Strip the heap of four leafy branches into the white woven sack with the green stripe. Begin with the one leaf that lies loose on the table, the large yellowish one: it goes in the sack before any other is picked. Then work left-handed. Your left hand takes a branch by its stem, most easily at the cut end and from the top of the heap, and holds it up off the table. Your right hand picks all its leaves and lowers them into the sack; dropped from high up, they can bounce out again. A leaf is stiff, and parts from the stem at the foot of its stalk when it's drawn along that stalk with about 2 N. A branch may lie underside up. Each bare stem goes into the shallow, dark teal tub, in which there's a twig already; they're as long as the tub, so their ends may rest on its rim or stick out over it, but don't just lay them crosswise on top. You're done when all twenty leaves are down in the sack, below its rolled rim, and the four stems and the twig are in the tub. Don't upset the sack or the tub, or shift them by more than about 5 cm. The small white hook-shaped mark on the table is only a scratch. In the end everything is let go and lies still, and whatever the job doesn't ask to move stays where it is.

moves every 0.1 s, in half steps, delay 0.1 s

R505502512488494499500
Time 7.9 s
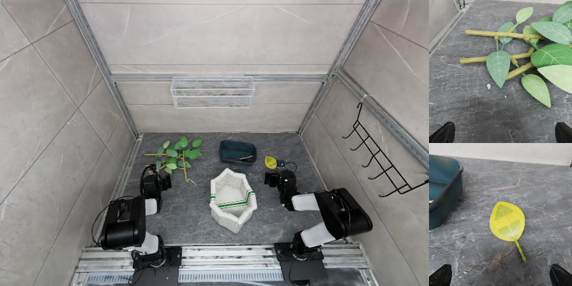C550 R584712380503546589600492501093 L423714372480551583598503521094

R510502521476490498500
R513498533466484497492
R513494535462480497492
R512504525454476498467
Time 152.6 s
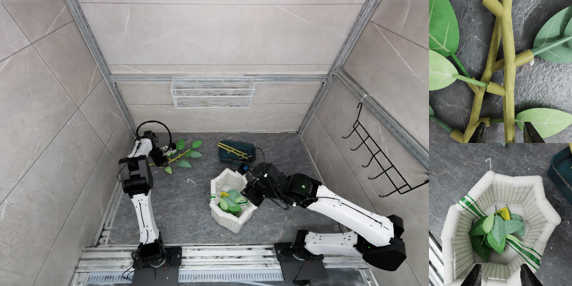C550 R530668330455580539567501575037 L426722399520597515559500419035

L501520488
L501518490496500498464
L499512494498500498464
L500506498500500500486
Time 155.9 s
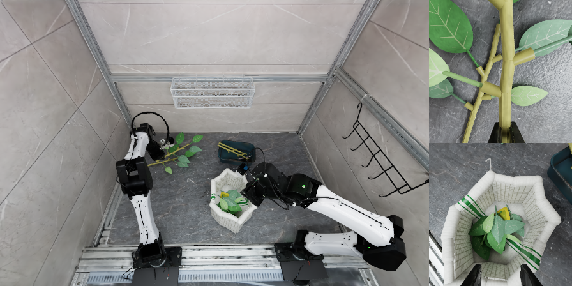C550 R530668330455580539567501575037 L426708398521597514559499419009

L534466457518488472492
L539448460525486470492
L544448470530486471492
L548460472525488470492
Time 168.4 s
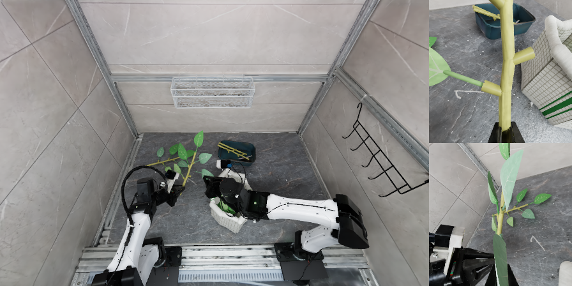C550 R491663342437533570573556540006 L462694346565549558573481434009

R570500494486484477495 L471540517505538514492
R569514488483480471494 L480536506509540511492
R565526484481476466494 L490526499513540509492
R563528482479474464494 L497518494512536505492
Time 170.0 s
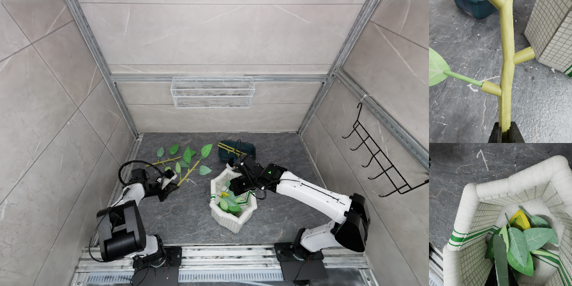C550 R518686340455587521581530550006 L454705352573556539551494414009

R495560486474474478495 L507498491495500492492
R497548488478478482495 L505500493
R499536488481480486495 L504502496
R503520488485486493495 L502504496
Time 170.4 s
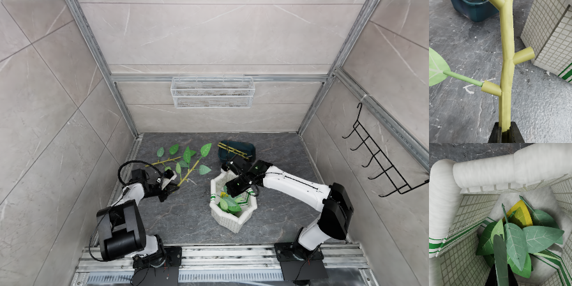C550 R517696340465593507579526555006 L455704351575554538550492414009

R503508490490490497495 L500504498
R503502492492492499533 L500504498
R501500492492494499533 L500504498
R490476497499504508523 L500504498
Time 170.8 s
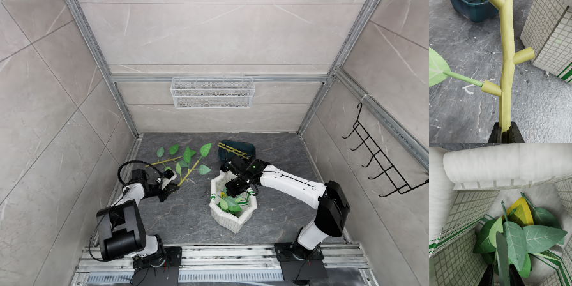C550 R517697339465594505578526557037 L455704351575554538550491414009

R476454502508512517500 L500504498
R464428507515522529500 L500504498
R455406512521528538500 L500504498
R453402512524530542500
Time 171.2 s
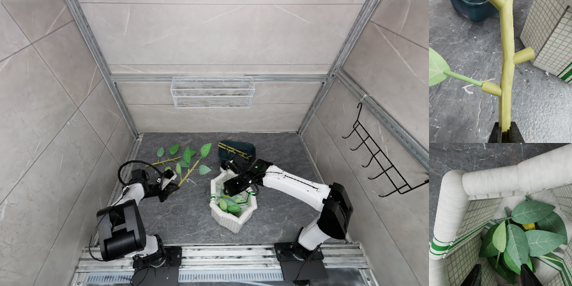C550 R514689341457589513580531552037 L455704351575554538550491414009

R453410514522532540500
R456418520521534538500
R456420524521534538500
R468440521515524531500
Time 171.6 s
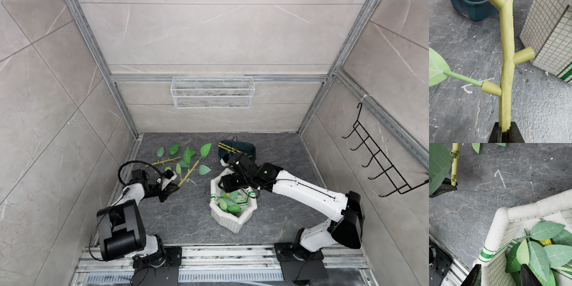C550 R507676342444577531580540545037 L455704351575554538550490414009

R472442523515524529500
R474446524515522529500
R472446521516520527500
R477454516514516523500
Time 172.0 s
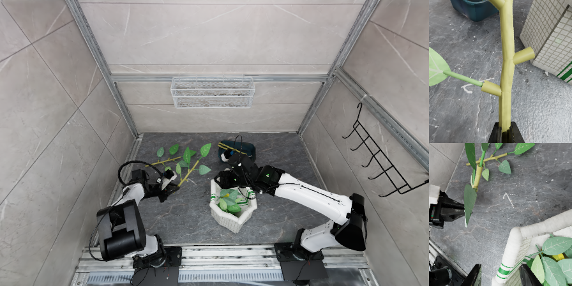C550 R504670345440569540580546539037 L455704351575554538550490414009

R479456518514514521500
R482462520512512519500
R483466518512512519500
R483468516510510517500
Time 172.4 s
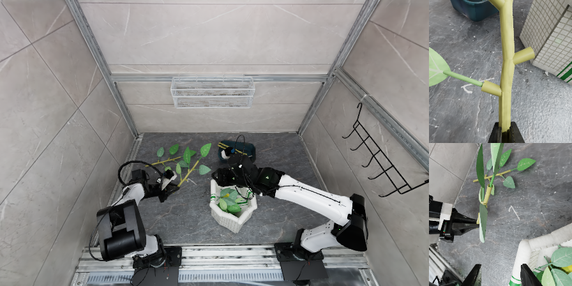C550 R501666347438563548579550536037 L455704351575554538550490414009

R483472514509508515500
R483470514509508515500
R483472514509508515500
R483476512509506513500
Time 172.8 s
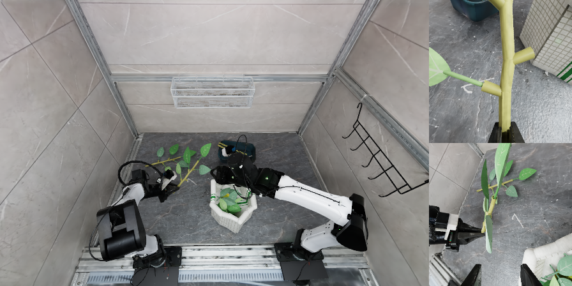C550 R500663349437557553577553534037 L455704351575554538550490414009

R487484509507504509500
R489490507505502508500
R490494503
R492496503
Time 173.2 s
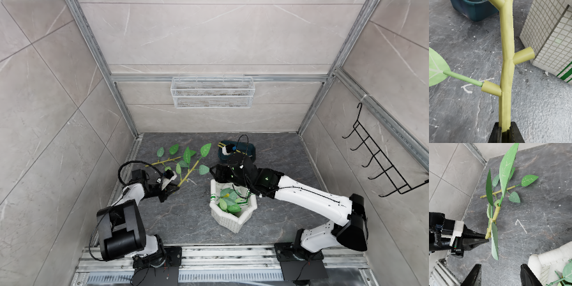C550 R499661350437554555576555534037 L455704351575554538550490414009

R492496503
R492496503
R492496501
R494498501
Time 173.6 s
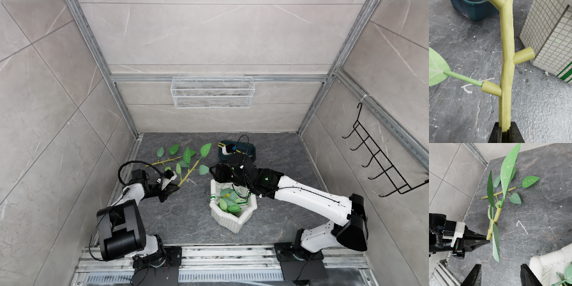C550 R499661351436553556576555534037 L455704351575554538550490414009

R496502500
hold
hold
hold
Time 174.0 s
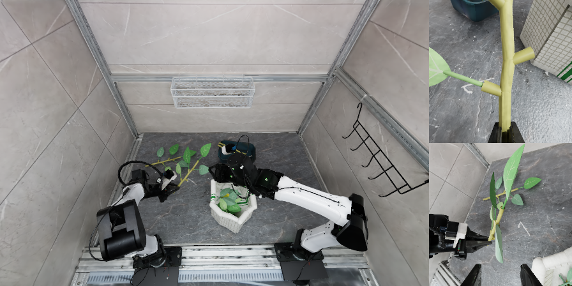C550 R498660350435552556575556535037 L455704351575554538550490414009

hold
R488512505493496495500
R477522510485492489500
R465528513481488488500
R461526511479486490500
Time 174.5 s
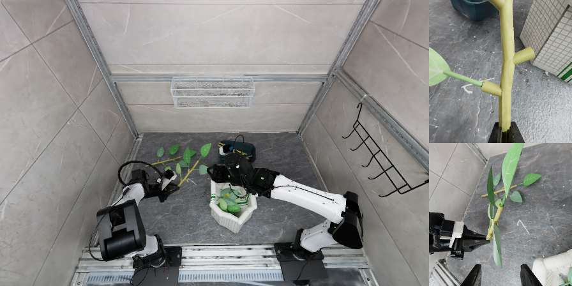C550 R495664351436556553577555534037 L455704351575554538550490414009

R469524513483490493500
R471524513490492497500
R475520510494494499500
R477512512
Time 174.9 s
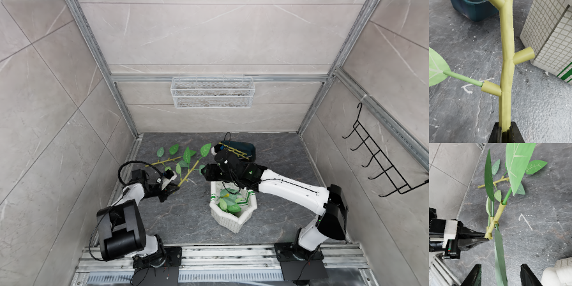C550 R489670353437563546578554533037 L455704351575554538550490414009

R479496512
R479484512501498506500
R485476509503498508462
R489474509503498508462
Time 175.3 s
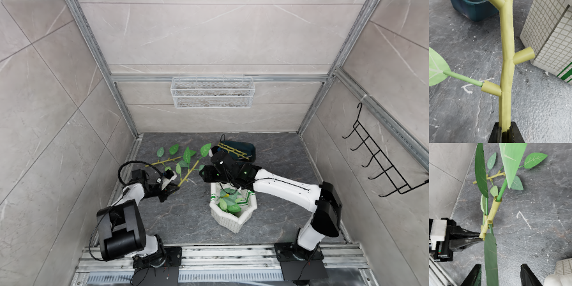C550 R487674355438564545578553533016 L455704351575554538550490414009

R493478507501498506484
R501484510500502502493
R501484510500502502493
R501484510500502502493
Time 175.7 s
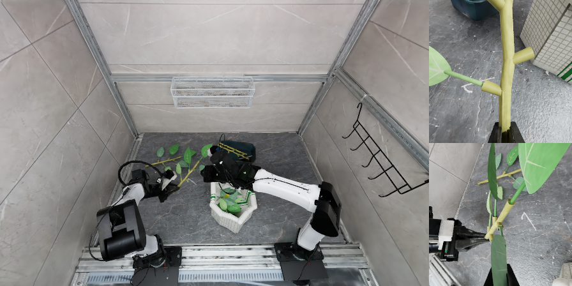C550 R486673354436563544577554534007 L455705351575554538551491414009

R510468501504504500493
R519454490508506497493
R525444486510510497493
R532438481512512495493
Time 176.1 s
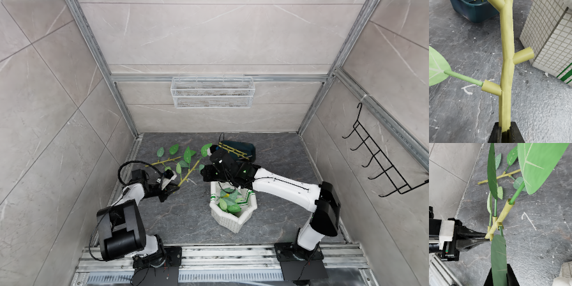C550 R486672354437564545578553533007 L455704351576553538550491414009

R539434485512514497493 L498506498
R541432484512514497493 L496508498
R539436489512512499493 L492510499497496506492
R533442491510510501493 L488512499495496507492
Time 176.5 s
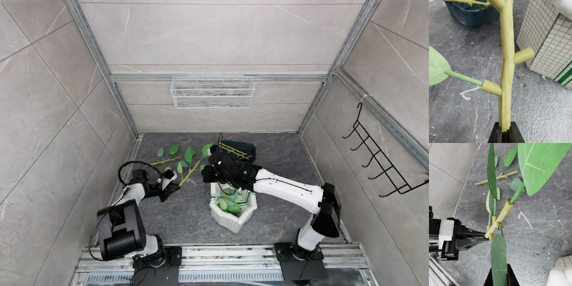C550 R488668353442564549581549532007 L455705351575554538550491414009

R521458490506504503493
R513482487 L508492499
R509492485 L508490501504504496492
R509492485 L508490501504504496492
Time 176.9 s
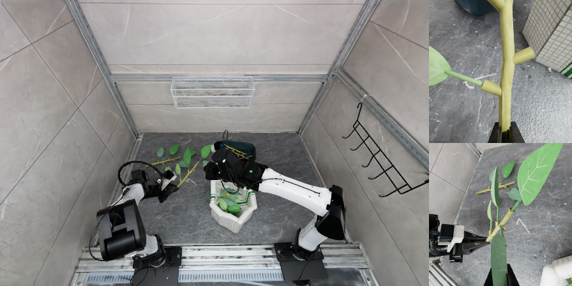C550 R490664353442562552581550531007 L454706351573556538552491415009

R507490487 L508490501504504496492
R505490492 L508490501504502496492
R504496496 L506490501
L504490502
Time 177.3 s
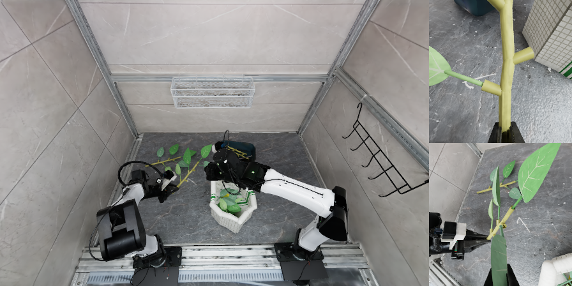C550 R491662352441562553581550532007 L454706351573556538552490415009

R500506498 L504492502
R500506498 L502494502
R500506500 L502494502
R500506500 L500496502
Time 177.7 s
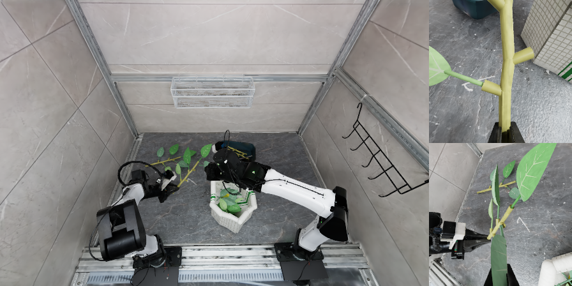C550 R491662351441562552581550532007 L454705351575555538551490415009

R500506500
R500504500
R500504500
hold
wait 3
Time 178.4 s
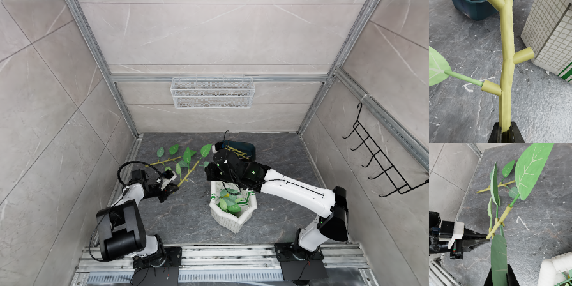C550 R491662351442562552581550532007 L454705351574554539551491415009

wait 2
R519506490505496490493 L489502507509510507492
R540510480510492481493 L477502516515520513492
R560512471514488475493 L464504523524530518492
R567506468517486470493 L458510522526536522492
R568506470519486468493 L461514509524534522492
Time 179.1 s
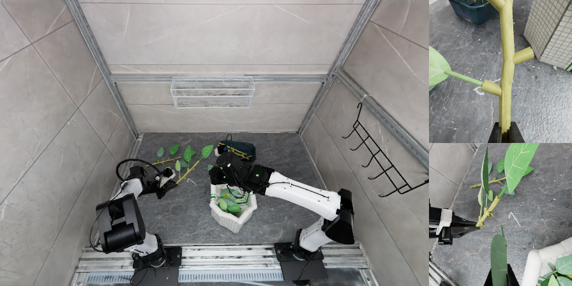C550 R498664347445565553584541536007 L450703356575555537542505409009

R566514470519484464493 L468514501522534520492
R568524472519484460493 L475516494516530517492
R568530474518482458493 L477518492509524515492
R568536478520482456493 L483520489503520512492
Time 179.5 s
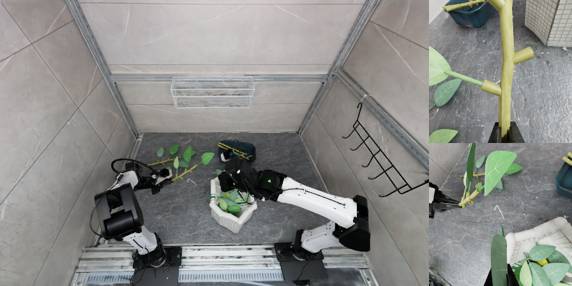C550 R506665343450568554585527544007 L446703359575556535529520406009

R567542482520480452493 L485520487499516510492
R557552491520480450493 L489520487495510508492
R550558500520480450493 L490520483493506507492
R539566509518482452493 L492520483488502505492
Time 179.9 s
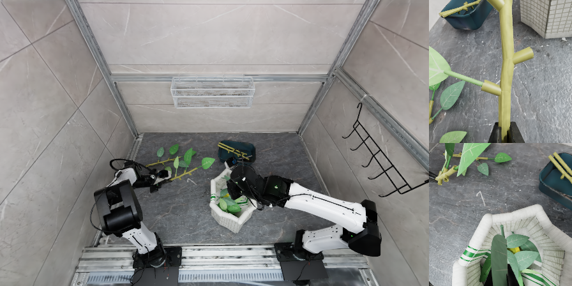C550 R516673340461572557584503554007 L445703360575557533521527406009

R531568513518482454493 L492520483488502503492
R518566519516484458493 L493520485488500503492
R508568521517484462493 L493520485488500503492
R500572524515486465493 L495518486488500503492
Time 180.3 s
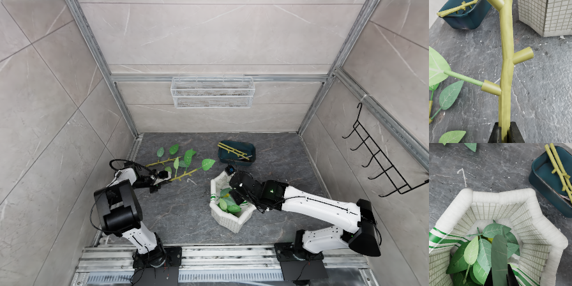C550 R521683341471576559578483561007 L444704359575558533521526406009

R498574522513486467493 L497512490490500501492
R494572519513488469493 L499506494
R491570517513488469493
R491560511512490473493
